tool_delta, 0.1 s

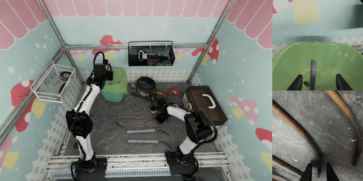R 213 890 401, -7 100 5, 74 2 67, 21. L -205 602 673, 8 45 89, 99 2 -10, 52. Camera 908, 1 77 63, 100 -2 0

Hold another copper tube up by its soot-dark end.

R498499475501500498501 L496500476498499490499
